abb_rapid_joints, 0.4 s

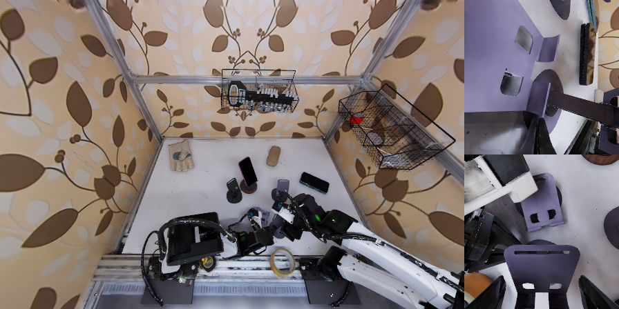R joints 40 53 32 -42 -7 -15, 154 -148 87, 26 39 -88, 83 -56 0, 74. L joints -78 113 37 38 -15 -80, 135 -111 14, 41 -71 -57, -2 -63 78, 0. Camera -61 63 802, 64 1 -77, 1 -100 0
T_ROB_R: MoveAbsJ [39.6,53.2,31.6,-42.2,-7.2,-15.0], vmax, fine, tool0;
T_ROB_R: g_MoveTo 73.8;
T_ROB_L: MoveAbsJ [-78.1,112.7,37.2,38.1,-15.2,-80.4], vmax, fine, tool0;
T_ROB_L: g_MoveTo 0.0;

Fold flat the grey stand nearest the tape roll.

T_ROB_R: MoveAbsJ [35.7,43.7,22.9,-33.8,-12.6,-16.9], vmax, fine, tool0;
T_ROB_R: g_MoveTo 75.0;
T_ROB_L: MoveAbsJ [-78.1,114.2,36.6,34.5,-14.6,-80.1], vmax, fine, tool0;
